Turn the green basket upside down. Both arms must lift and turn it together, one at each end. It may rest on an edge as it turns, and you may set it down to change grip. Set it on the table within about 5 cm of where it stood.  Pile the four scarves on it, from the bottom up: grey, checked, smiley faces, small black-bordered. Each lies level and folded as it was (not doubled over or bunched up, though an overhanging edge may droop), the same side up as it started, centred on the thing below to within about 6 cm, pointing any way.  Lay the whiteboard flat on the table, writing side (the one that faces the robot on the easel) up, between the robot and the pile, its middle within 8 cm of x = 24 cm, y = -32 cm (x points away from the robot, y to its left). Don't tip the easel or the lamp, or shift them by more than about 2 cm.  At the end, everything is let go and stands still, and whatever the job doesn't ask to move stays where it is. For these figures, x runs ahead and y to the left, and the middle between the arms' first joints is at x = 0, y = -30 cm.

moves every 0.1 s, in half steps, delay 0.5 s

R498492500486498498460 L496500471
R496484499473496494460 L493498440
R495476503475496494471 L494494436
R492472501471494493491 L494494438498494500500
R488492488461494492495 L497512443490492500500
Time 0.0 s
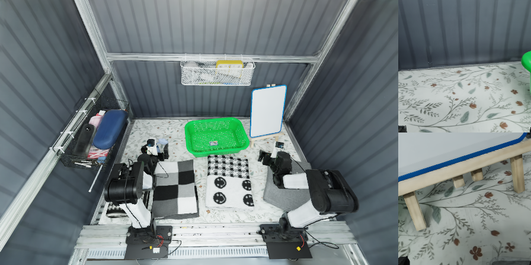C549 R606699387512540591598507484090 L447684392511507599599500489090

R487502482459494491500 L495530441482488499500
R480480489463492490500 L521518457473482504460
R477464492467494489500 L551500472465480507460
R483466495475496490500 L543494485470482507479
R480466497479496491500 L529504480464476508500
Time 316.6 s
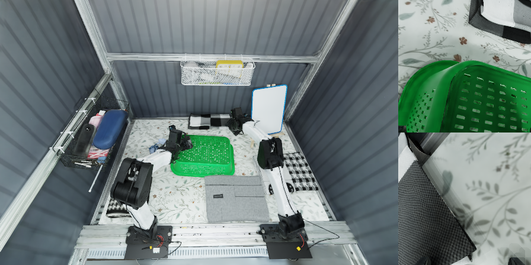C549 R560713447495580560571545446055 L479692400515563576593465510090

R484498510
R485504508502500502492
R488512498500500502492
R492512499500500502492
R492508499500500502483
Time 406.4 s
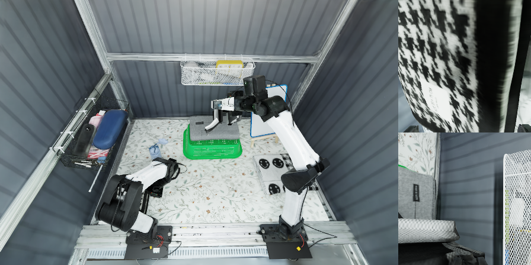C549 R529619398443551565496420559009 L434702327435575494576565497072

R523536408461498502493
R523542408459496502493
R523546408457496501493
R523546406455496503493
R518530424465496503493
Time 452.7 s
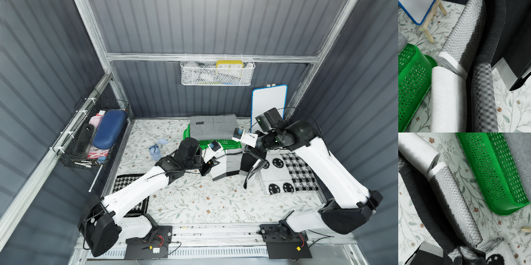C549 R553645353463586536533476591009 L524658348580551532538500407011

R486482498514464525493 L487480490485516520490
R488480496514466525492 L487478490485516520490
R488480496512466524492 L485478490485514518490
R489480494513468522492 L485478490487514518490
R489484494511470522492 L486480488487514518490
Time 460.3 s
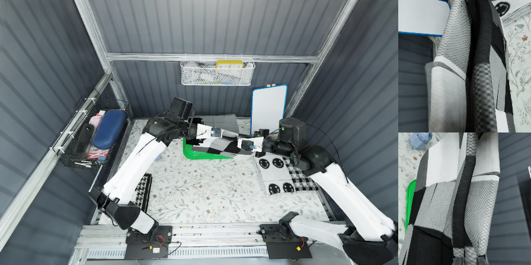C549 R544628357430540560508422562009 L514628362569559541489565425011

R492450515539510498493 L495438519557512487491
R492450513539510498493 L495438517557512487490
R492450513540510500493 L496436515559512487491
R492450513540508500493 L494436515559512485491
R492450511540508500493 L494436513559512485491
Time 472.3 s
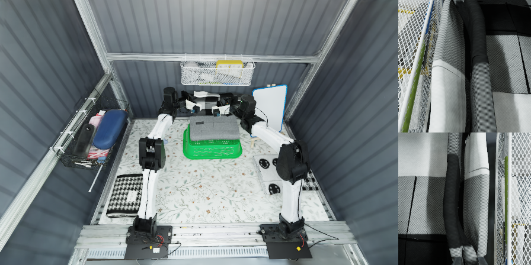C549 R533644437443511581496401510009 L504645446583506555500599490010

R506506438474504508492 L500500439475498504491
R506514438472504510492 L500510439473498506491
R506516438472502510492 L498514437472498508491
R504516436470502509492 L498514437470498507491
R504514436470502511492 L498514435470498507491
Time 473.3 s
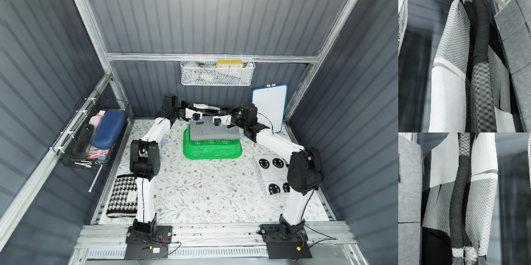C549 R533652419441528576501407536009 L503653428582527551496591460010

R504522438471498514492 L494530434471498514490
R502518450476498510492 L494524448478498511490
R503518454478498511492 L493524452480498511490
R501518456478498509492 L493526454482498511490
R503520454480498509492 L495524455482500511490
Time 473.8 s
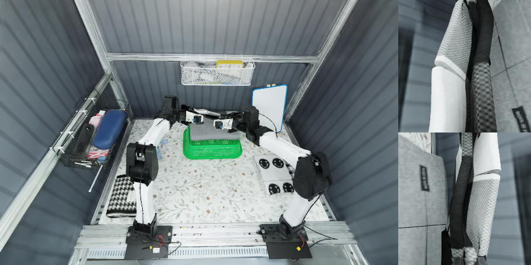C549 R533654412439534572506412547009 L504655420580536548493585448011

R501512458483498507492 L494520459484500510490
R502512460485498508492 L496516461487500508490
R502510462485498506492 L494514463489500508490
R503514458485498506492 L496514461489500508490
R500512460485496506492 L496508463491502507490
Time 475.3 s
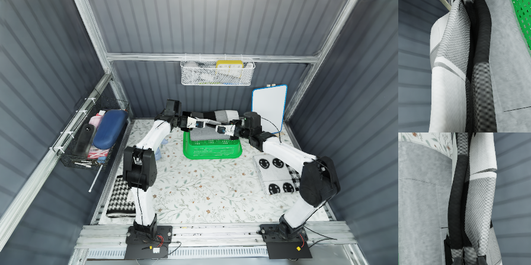C549 R534660403436540565512421560009 L504660409575550543488574434011

R501508496 L498506502
R500506498 L497502504
L497502504
L497502504
L499502504
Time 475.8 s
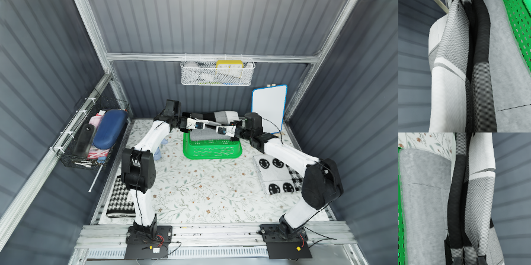C549 R534659400435541564513423562009 L504660406575551542486574434011

L499502504
L499500504
L499500504
L499500504
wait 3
R500500500 L499500504504500501490
R498498500504500503493 L499500506510500504490
R499504496503500507493 L500504502514502504490
R499508492503500509492 L498506498519502507491
R500508490503500509493 L499506492521502509490
R498506488502500511493 L499496492523502510491
R498502489503500509493 L499492494521500509490
R497504491501500506493 L499490494517498509490
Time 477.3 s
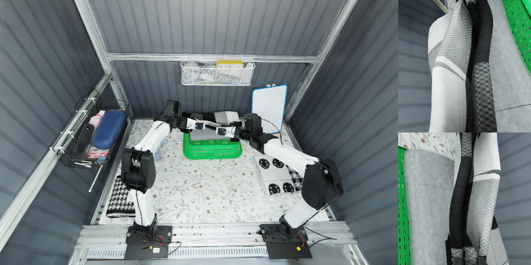C549 R533661399434541563512423563009 L504660406575551542486574434011

R497500495 L496490497513496506530
R498498498 L496486499511496506530
R498494500 L498486502507496505522
R497484504505500505493 L505494493
R497480506505500505493 L510500489
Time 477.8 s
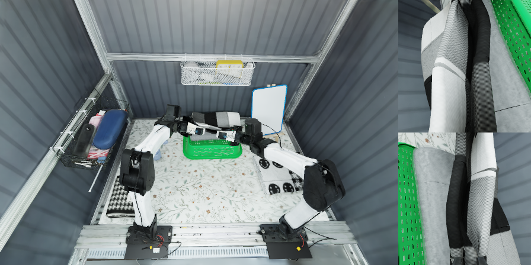C549 R534665397434540563515424563009 L504664404575551542482578440011

R497480506505500505493 L510500487
R495478505505500505492 L510500487
R495478505505500505493 L508500489
R495480505507500505493 L509500483
R497480506507500505493 L510502477
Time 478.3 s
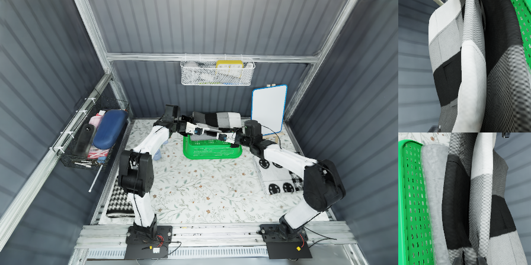C549 R534668395434542562514426565009 L502663405574549546482580443039

R497482506506500503493 L509498467
R497486504 L510496463
R497490504 L511492457
R497492504 L511490455
R499492504 L510492453494500499500
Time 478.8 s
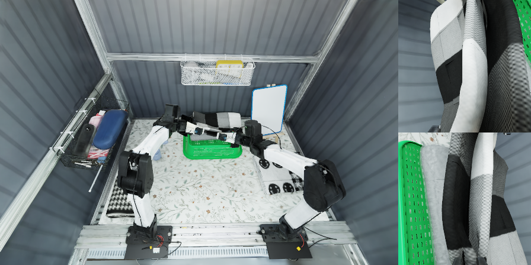C549 R534667396434541563515426565009 L502662405572550548482581444039

R497494504 L510492453492500499500
R498494502 L506494452492500499500
R498496502 L506498452492500499500
L503502456490498498500
L504508464490498500500
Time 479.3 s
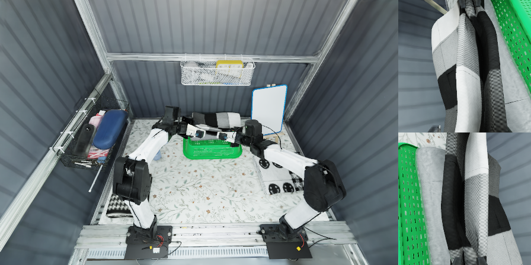C549 R534666396434540563516425564009 L504658398573550548480581445039

L502512472490498500500
L502518476490500500500
R502504500 L501518478488500500500
R502504500 L501516478490500500500
R502504500 L501514478490500498500
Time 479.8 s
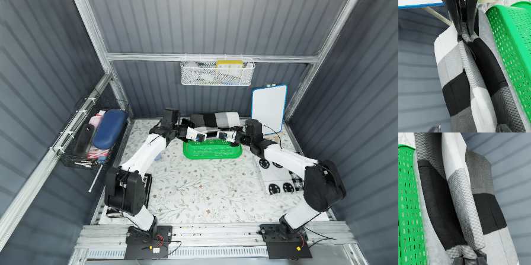C549 R534665396433539564516424563009 L504653389573548548481582447039

R502504500 L502514476490500498500
R502504500 L503516484490500498500
R502504500 L504516490490500500500
R502504500 L505520495490500500500
R502504500 L505520495490500500500
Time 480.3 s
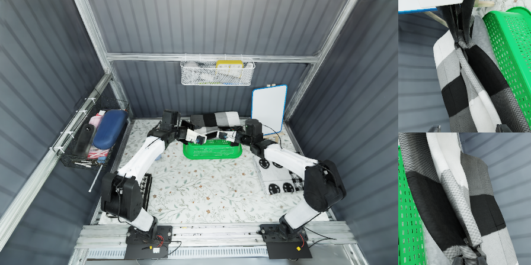C549 R534665396433539564516424563009 L504652385573549548480582447039

L505520497490500500500
L503520496490500500500
R500504500 L502518498492500501500
R500504500 L502516500494500499500
L502514500
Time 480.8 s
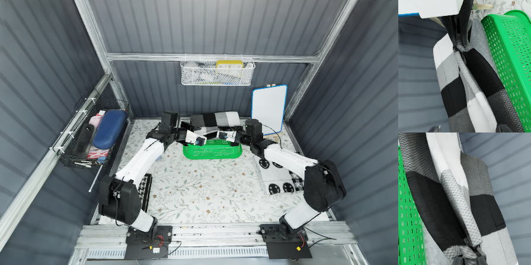C549 R534665396433539564516424563009 L504652383573549548480582447039

L504512501
L504508503
L503504505
L501504504
hold
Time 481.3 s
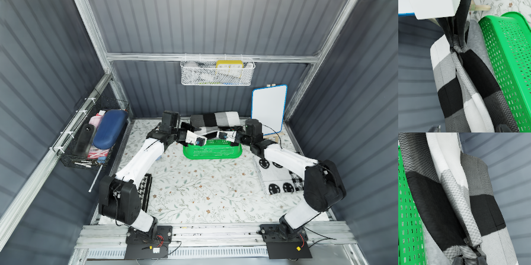C549 R534665396433539564516424563009 L504653382573550547481581444039

L502496502
L502496502
hold
hold
hold
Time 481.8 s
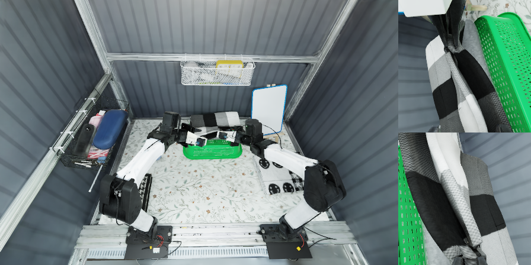C549 R534665396433539564517424563009 L504654382573551546481580443039

hold
R502506498500500498493
R502510498503500494493
R503518496504500488493
R503524492504502485492
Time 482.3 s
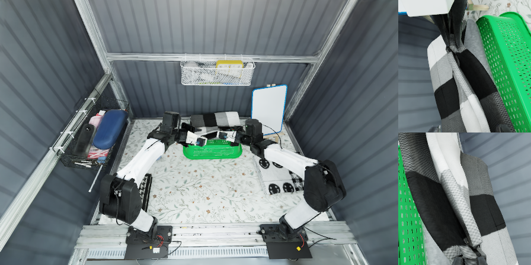C549 R534665396433539564516424563009 L505654383573550546481580443039

R502532488505502479493
R502540486504502476493
R503544484504502474493
R504544485504502474493
R504544486502502474493
R504542486502502476492
R502536488501502482493
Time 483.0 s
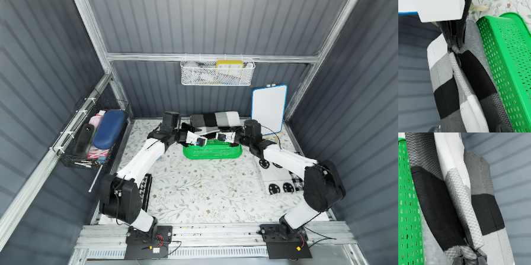C549 R534666396435540565511421560009 L505654383573550546481580443039

R500534488498500488492
R500530488495500491522
R502526490495500493522
R502526490495500495518
R498526488494498497500
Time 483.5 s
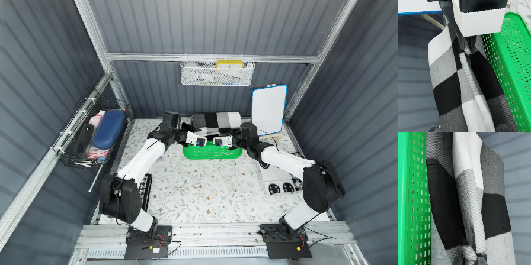C549 R533671394442545568500417556009 L505654383573550546481580443039

R498526488494498497500
R496520489494498497500
R495512493
R497508495
R500506498
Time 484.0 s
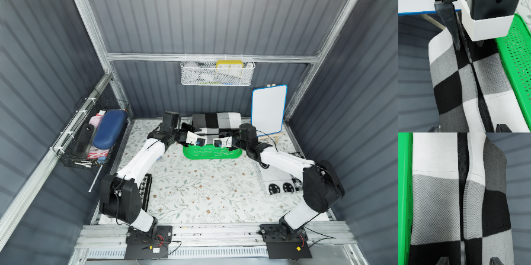C549 R534671395444546569499416555030 L505654383573550546481580443039

R501506494
R502506490
R503506482
R502502476
R503492468
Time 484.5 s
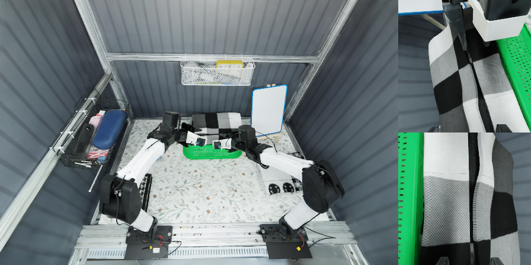C549 R533673393444548568498417556030 L505654383573550546481580443039

R506476464
R509466457504502503500
R509464455
R512456449
R515450446
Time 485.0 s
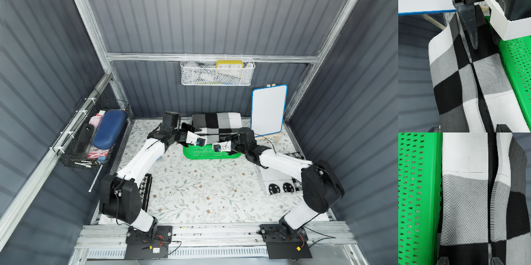C549 R533678390445552566495420559030 L505654383573550546481580443039

R515442454501504506500
R513440459501504506500
R510462475499504506500
R508482487
R505490495
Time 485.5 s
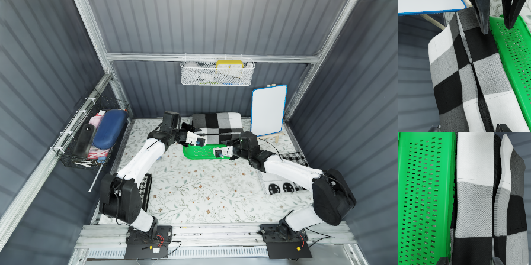C549 R534673381444550566494418557030 L505654383573550546481580443039

R505488497
R504486499
R502484498
R502484500
R502484500
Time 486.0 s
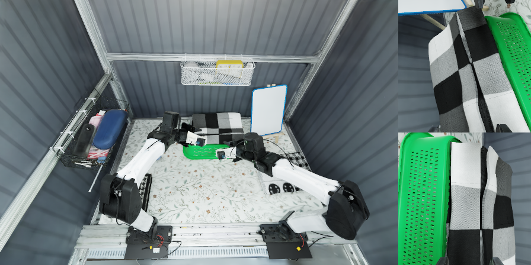C549 R535667376444549567495418556030 L505654383573550546481580443039

R500488500
R500492502
R500496502
hold
hold
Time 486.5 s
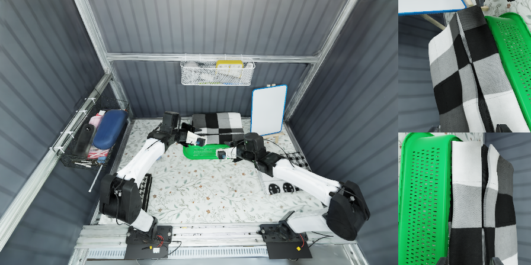C549 R536667375444549567497418557030 L505654383573550546481580443039

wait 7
R517502493494510509540 L483510489495484503533
R537508486489522520540 L467518481493468507533
R554516476483532528531 L450528472489454508516
R561526473479538533512 L442522469493446509500
R564528478478542537506 L438518472493440507500
R566526482478542539500 L435522476493438507500
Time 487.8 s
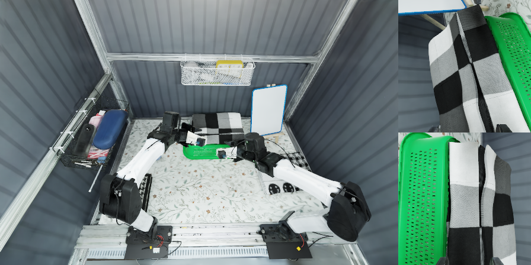C549 R536666375444548567498418557049 L505654383573550546481580443055

R567526484478542539500 L435524477493436505500
R567524484477542541500 L431528477493436505500
R565524484477542541500 L429528473493434505500
R566528482477540541500 L427528472491434505500
R566532482477540541500 L426530468491432505500
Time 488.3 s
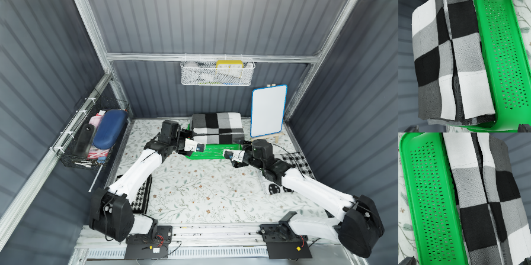C549 R546668369449546573525427563080 L497661375556559558492574433072

R568538480475540541500 L422534465491432507500
R566540478474538538500 L421538463491432507500
R567542476472538538500 L419536463491432507500
R565544476471538540500 L417536461491432509500
R563548474471538540500 L416536458493432509500
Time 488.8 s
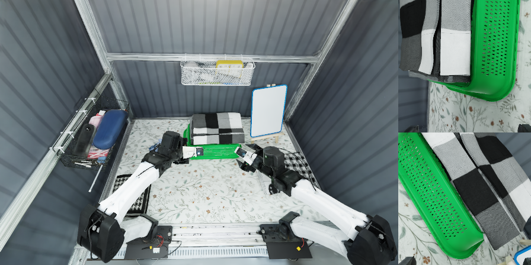C549 R558668366457542580557444560080 L487666369533564570512570430072

R561550473469536540500 L414536458493432509500
R559550473469534540500 L414534456494432511500
R557550471469534540500 L414532458494432511500
R554552468467534539500 L416534456494434513500
R552554468467532539500 L414540458494434515500
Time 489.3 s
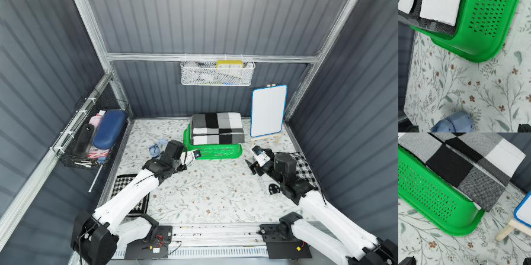C549 R572670362467541585582467547080 L478673362506571571533565432072

R550554467467532541500 L414540456494436515500
R550554465467532541500 L414538454494434515500
R544556464467532541500 L414536452494434515500
R540554462467532541500 L415536450493434517500
R538552464469532542500 L415532450495434517500
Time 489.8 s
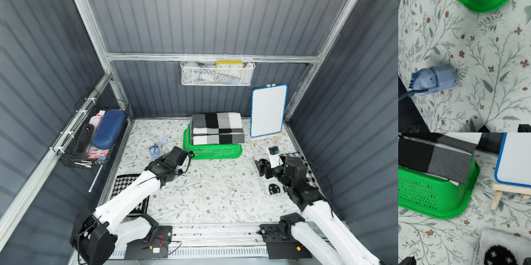C549 R583671359477543587595491530080 L467678355482575564551563441072

R538548464469532542500 L413528448495434517500
R536542463471532542500 L415528446497434518500
R534538465473532540500 L420526443495436519500
R530528466475532541500 L423526439495438519500
R529522470477532541500 L427522438493440521500
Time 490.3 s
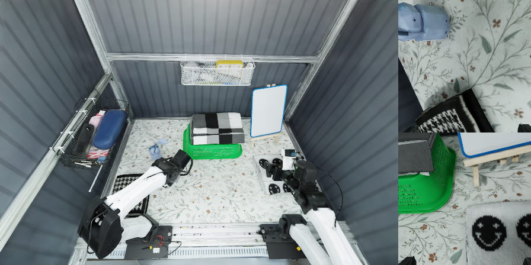C549 R595676353488551585598519503080 L456688348457579544568561459072

R529522472477532541500 L427520436493442521500
R529526472477534541500 L433520437491448521500
R527532472475532543500 L437520435487452520500
R524532474477532543500 L454510448489468517500
R526530476479534543500 L468500460492480515500
